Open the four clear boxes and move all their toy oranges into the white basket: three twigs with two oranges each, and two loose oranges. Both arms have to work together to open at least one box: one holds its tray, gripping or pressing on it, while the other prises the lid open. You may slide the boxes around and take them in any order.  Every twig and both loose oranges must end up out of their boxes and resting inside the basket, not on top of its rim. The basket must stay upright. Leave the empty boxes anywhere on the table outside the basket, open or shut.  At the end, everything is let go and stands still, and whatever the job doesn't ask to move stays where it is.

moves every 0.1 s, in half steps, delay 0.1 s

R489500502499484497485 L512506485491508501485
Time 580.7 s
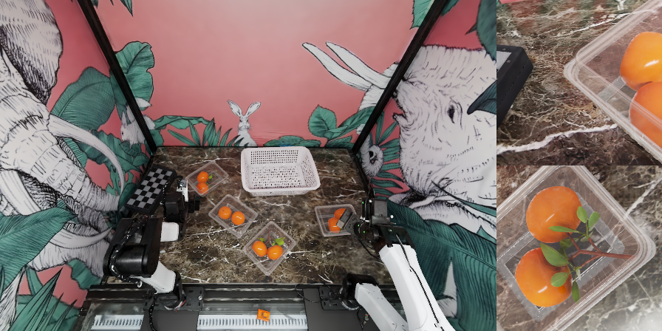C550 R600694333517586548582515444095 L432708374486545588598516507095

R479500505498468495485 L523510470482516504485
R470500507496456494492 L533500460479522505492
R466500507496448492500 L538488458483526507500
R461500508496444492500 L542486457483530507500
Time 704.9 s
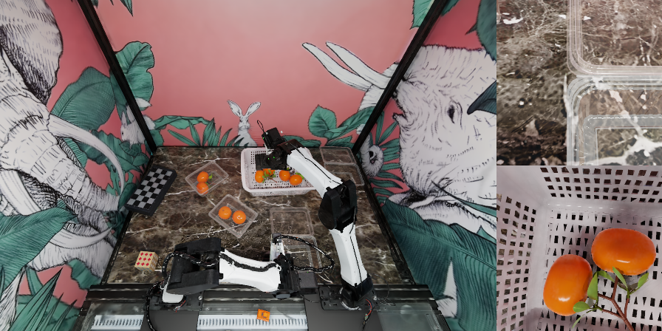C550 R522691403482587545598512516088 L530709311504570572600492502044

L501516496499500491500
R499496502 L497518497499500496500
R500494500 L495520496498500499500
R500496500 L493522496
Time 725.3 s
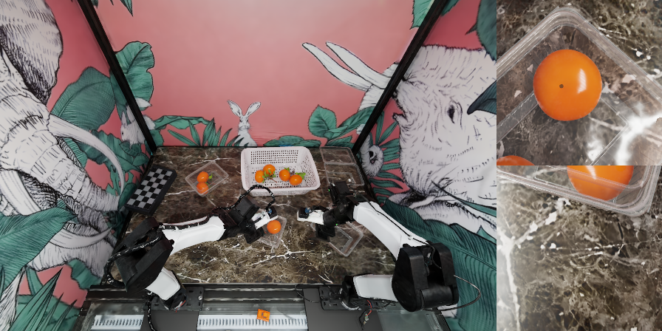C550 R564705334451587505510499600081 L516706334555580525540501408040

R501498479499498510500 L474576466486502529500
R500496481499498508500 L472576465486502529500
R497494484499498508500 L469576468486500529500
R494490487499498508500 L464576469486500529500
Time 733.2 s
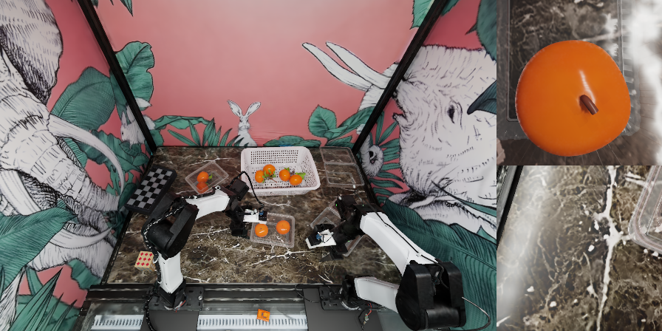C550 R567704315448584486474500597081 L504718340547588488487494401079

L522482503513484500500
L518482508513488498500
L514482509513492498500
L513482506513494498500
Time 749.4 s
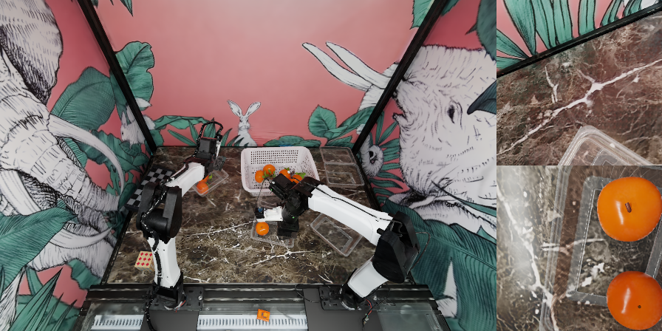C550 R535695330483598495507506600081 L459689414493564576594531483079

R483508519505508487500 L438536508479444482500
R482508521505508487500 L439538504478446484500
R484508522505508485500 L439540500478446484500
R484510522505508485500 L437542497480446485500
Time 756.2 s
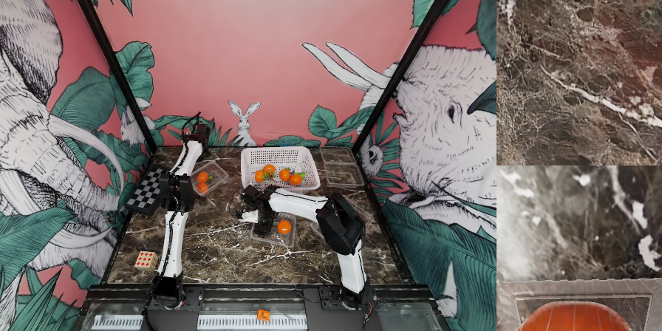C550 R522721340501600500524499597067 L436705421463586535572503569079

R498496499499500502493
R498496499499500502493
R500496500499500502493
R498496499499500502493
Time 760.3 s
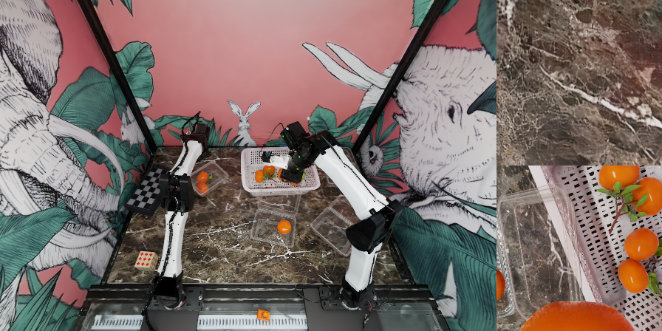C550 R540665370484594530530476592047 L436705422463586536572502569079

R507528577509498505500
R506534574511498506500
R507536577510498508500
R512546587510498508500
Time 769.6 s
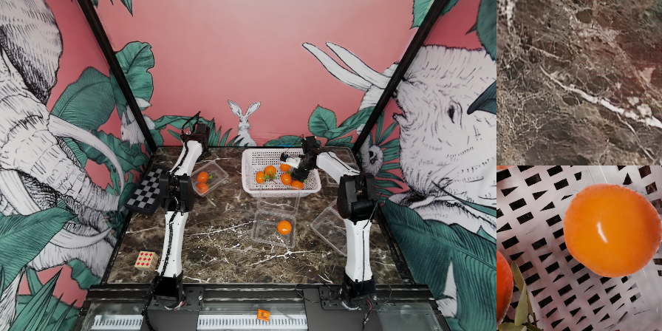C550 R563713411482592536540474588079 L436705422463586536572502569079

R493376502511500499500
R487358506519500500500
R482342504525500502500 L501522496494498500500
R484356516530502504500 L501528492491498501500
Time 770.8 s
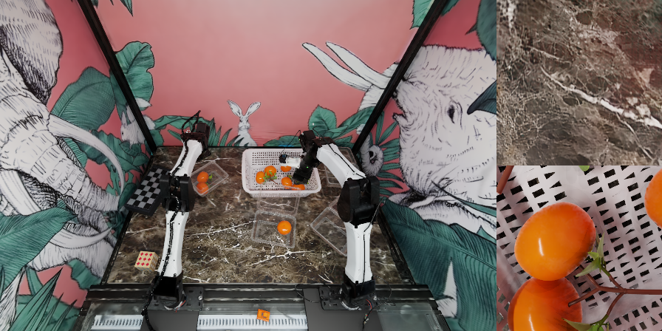C550 R561700395488598518537488592080 L436704422463586535572503569079

R486364529542504508500
R485364514540504507500
R480356495538502507500
R481360500540502507500
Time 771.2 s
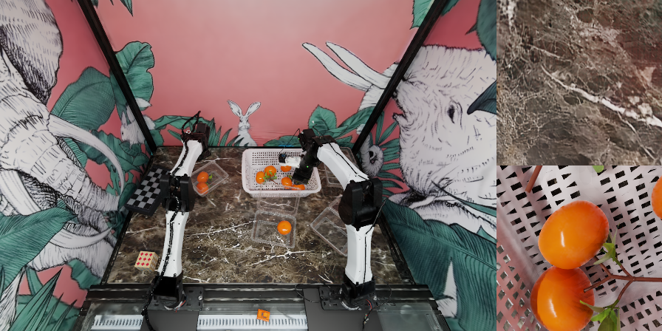C550 R560696391488598517537488592080 L436704422463586535572503569079

R477356488538502507500
R486378504535504508500
R483386488532504507500
R480386472530502506500
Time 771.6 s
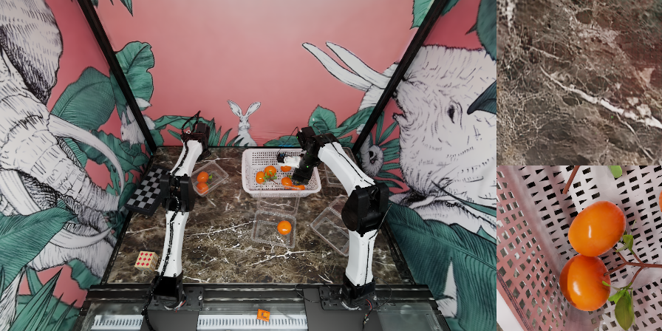C550 R558688385489598517535487593080 L436704422463586535572503569079

R475378455530502506500
R471374448532502507500
R473382444532502507500
R475396445529504508500
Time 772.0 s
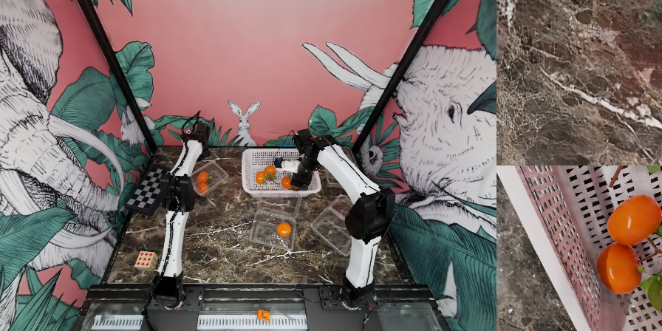C550 R554683373492599514533489594080 L436704422463586535572503569079

R475412445527502507500
R472422446526502509500
R472430446525502508500
R469446449524502510500
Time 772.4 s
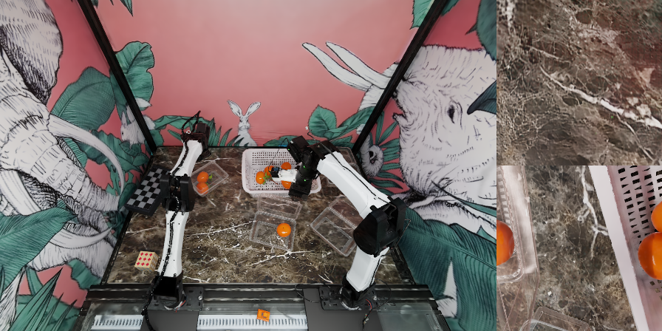C550 R551679359495599511530491595080 L436704422463586535572503569079

R466458452523502512500 L500500500500498500500
R464462458525502515500
R462476474524500517500
R460490488523500519500 L499492502
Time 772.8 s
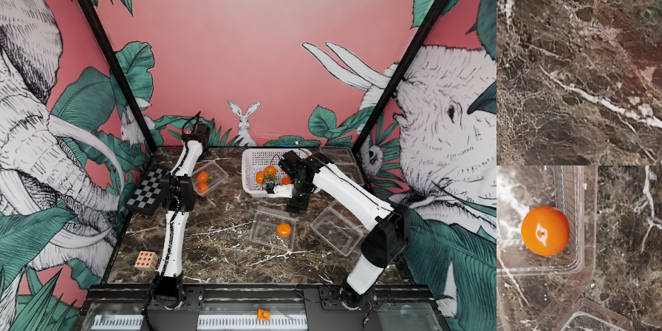C550 R548683344500600504526497596080 L436705422463586534572503569079

R456502498523500519500 L499488502
R455512508523498520500 L499488502
R456514519524498521500 L498494499
R457510527524500523500
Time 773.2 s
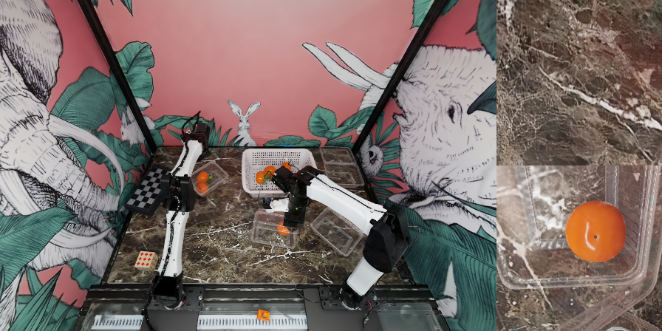C550 R547692336505600497524502597080 L436705422463586535572502570079

R454496535527500526500
R455490537525500526500
R458488536522500522500
R460488535520500522500
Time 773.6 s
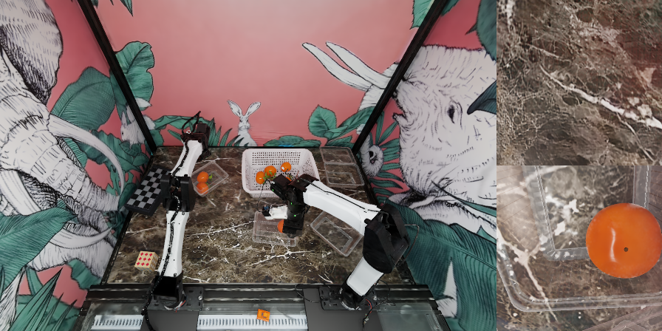C550 R548700333507600495522504597080 L436705422463586535572503570079

R461488533520500522500
R463484534520500522500
R460480535520500522500
R460480537520500522500
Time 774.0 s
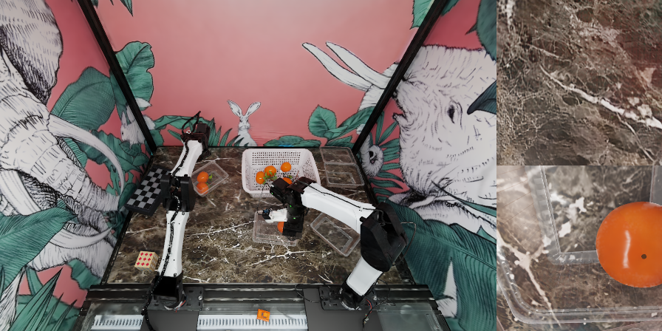C550 R549704332509599492522506597080 L436705422463586535572503570079

R462482536521500520500
R463482534521500520500
R463482534521500520500
R463478534521500520500
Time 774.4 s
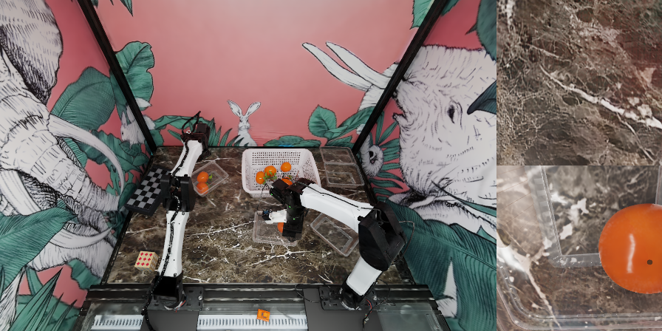C550 R549705332509599491522507597080 L436705422463586535572503570079

R462474536521500520500
R459472539522500522500
R460472537522500522500
R461472539522500522500
R462472538522502522500
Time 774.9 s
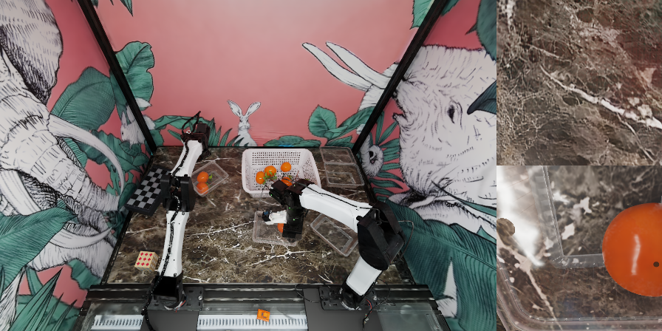C550 R549706331509599491522507597080 L436705422463586535572503570079

R465472534521502520500
R472472526516500516500
R483476518511500510500
R492488510505500504500
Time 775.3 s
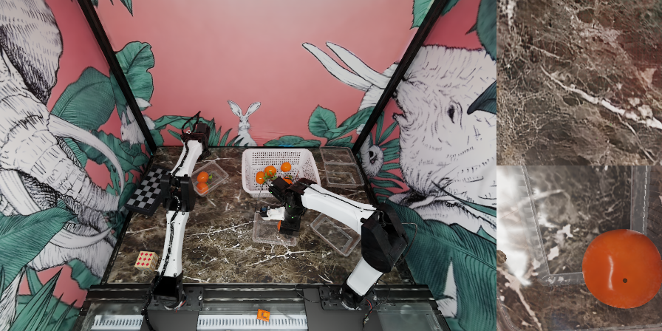C550 R545704335501600499522501598080 L436705422463586534572503570079

hold
R503502499
R505502498
R505502498
R505502498
R505502498
R503502497
R503502499
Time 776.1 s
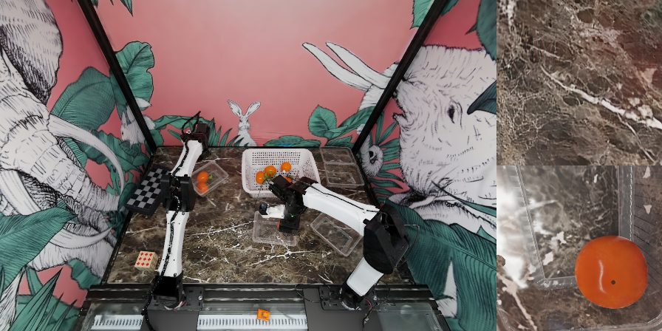C550 R544702336500600500522500598080 L436705422463586534572503570079

hold
R503504499
R503504499
R503504499
R508508503507506486492
R511510504514512471492
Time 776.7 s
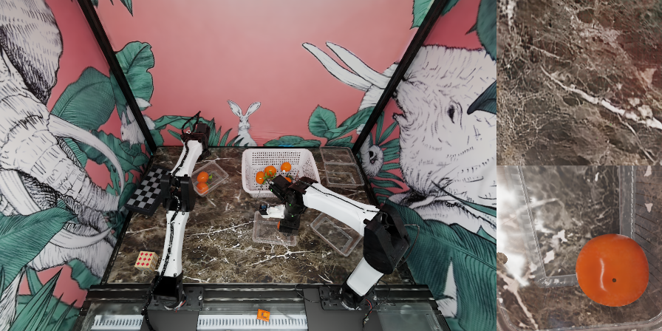C550 R544702336500600500522500598078 L436705422463586535572503570079

R515512505518516460495
R520508509522520455500
R517508512523518459500
R509508511523514464500
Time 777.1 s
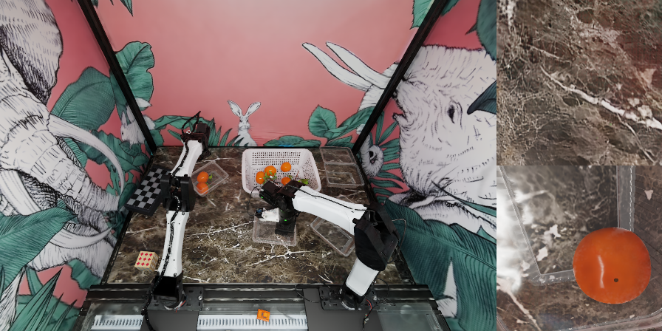C550 R544704335517598506525489596072 L436705422463586535572503570079

R499518515518508479500
R494528517511502493500
R495546521506502500500
R496560524506502502500
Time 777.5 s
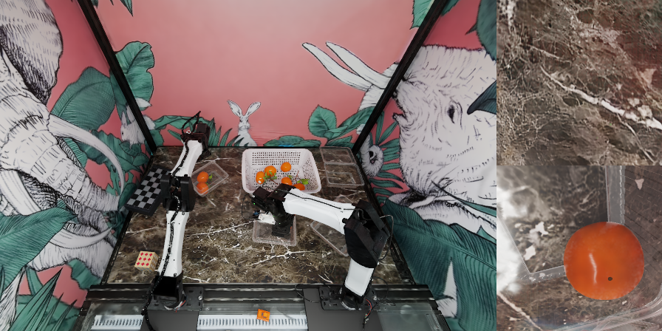C550 R543705336527596511526481595072 L436705422463586535572503570079

R496566524506500500500
R498576525
R500584523
R500588525504504499500
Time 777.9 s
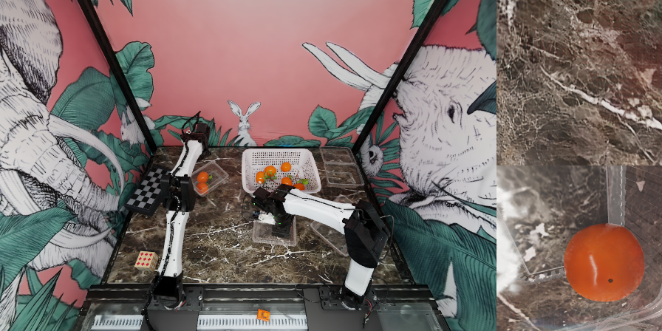C550 R543705336527596512525481595072 L436705422463586535572503570079

R499592527504504499500
R499592527505504498500
R502596526503506497500
R506598525503506497500
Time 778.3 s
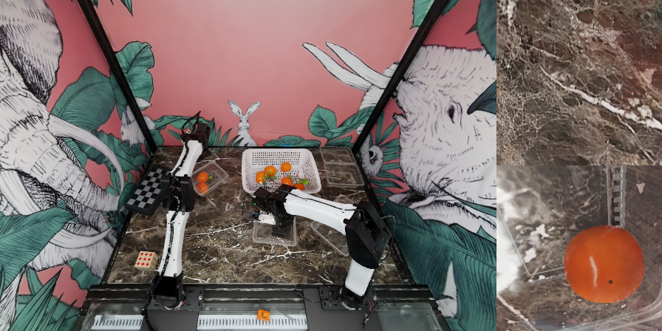C550 R543705336526596512524482595072 L436705422463586535572503570079

R509600524504506495500
R509602522504506495500
R509602522504506495500
R509602522504506495500
R509602522503506492500
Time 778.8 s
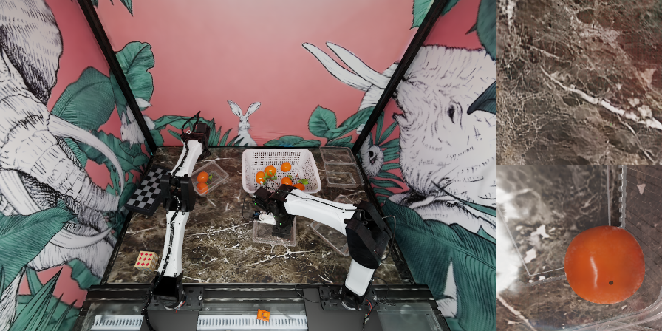C550 R543705336525596512524482595072 L436705422463586535572503570079

R509602522503506492500
R509602522503506492500
R509602522503506492500
R509600522503506492500
R509600522503506492500
R509602522503506492500
R509600522503506492500
R509600522503506492500
R509602522503506492500
R509602522503506492500
R500500500500500500500
hold
R500504500
R499508504
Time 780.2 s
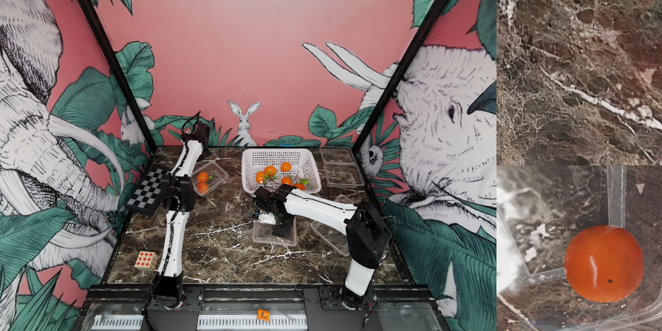C550 R543705336525596512524482595072 L436705422463586535572503570079

R499508504
R499508504
R501508504
R501508504
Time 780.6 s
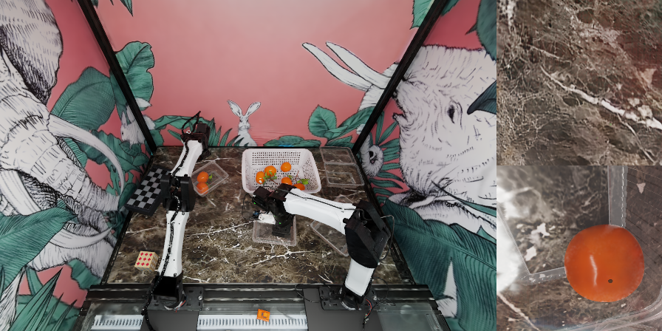C550 R543705336526596511524482596072 L436705422463586535572503570079

R503508503502506494509 L526488486500508487500
R506506500501512490509 L552478473498518476500
R506506500501512490505 L555472475498518474500
R506506494501508492500 L567454479505522468500
R505502491498502493500 L579458472504526463500
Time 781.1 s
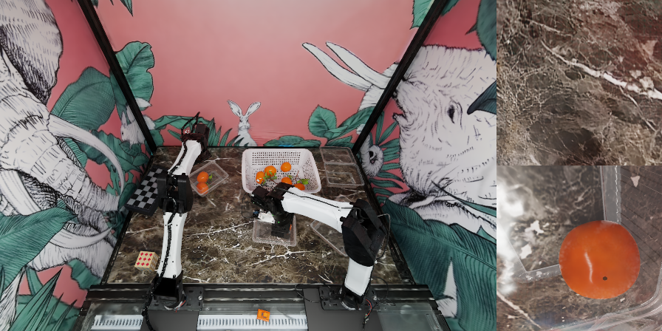C550 R544705336529595511527481594080 L439703417471590533574499567079

R505502491 L571476472500524470500
R509484486496500494500 L576474469500524468500
R511468481494502492500 L578476463501526466500
R511468481496500492500 L565484465499522472500
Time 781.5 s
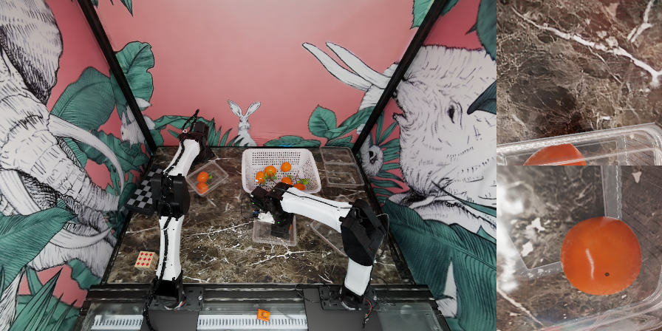C550 R544704336531595510527481594080 L447698411486592535579489561079

R507450479496500494500 L569474465502524469500
R506438477497498497500 L576470463505526466500
R505440480 L567480466503522472500
R503448484499498504500 L574474464504524470500
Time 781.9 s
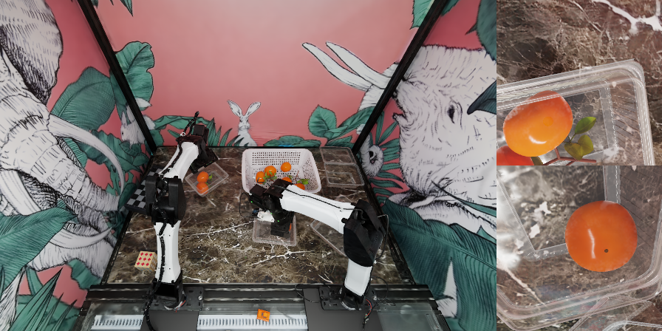C550 R543698335532594510526481595080 L454695403500594534582480554079

R505452485497496509500 L579474462505526466500
R502452488499496515500 L578478453504526465500
R501452492500494519500 L581474448504528463500
R502458494501490522500 L584470446505528461500
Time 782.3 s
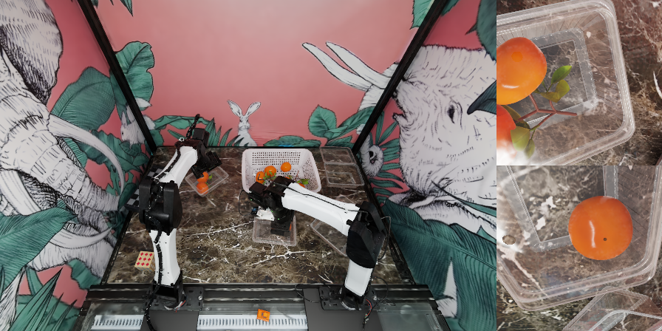C550 R542693334529595510526482595080 L462693395515593534583469547079

R503466497499490521500 L580472451504528463500
R506474500500490523500 L581474448504528463500
R508484501498490525500 L583474444507528462500
R507490498499490523500 L578476445504528463500
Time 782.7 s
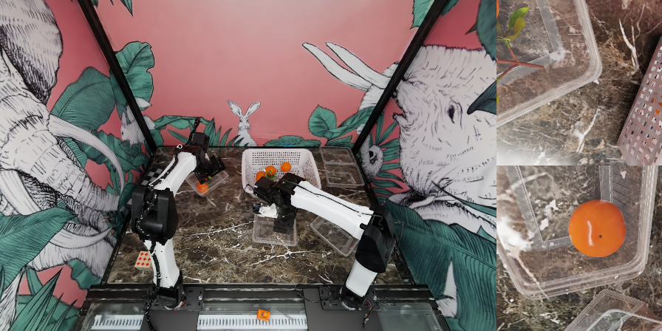C550 R542690334520597510524485596080 L471689386532589533581457539079

R506492500500488525500 L578472445507528462500
R504494499499488527500 L580468445507528460500
R506494500499488527500 L574474445506528464500
R506496502500488530500 L579470443505528461500
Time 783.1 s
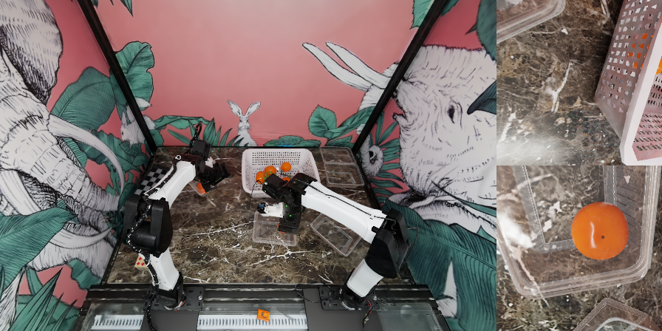C550 R545690334511599509523489597080 L479687376547583529578445531079

R504500501502486530500 L580468441505530460500
R502500501501486528500 L575472443505528461500
R501500503502486530500 L575470441505528461500
R503502503502486532500 L578468440505528460500
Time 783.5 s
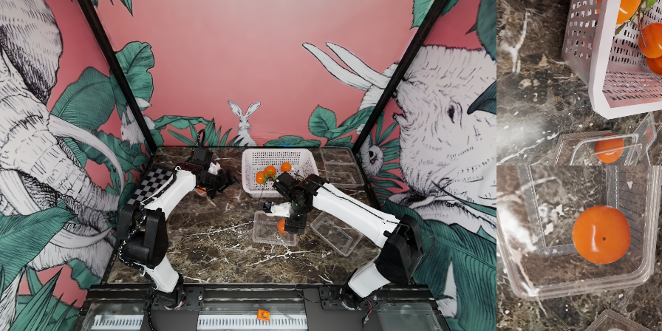C550 R547692335500600508520493598080 L488685367561575524572434522079

R504502501502486530500 L570470444505526461500
R502500501504484531500 L571466440504526459500
R499502502505484534500 L574466439504528457500
R500502500504486531500 L568468445503526461500
